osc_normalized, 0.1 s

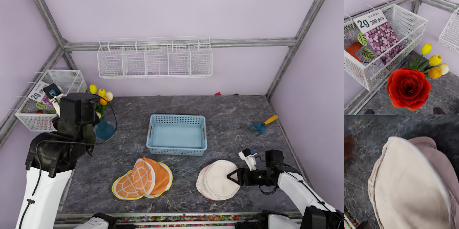R 202 -221 72, 29 68 -67, 23 -73 -64, 63. L 275 346 447, 77 49 -40, 58 -81 12, 55. Camera -101 49 892, 63 0 -78, -2 -100 -1

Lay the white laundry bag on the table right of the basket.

[-0.007, -0.008, -0.005, -0.009, 0.000, -0.011, -0.50, 0.026, 0.086, 0.033, -0.049, -0.006, 0.062, -0.20]
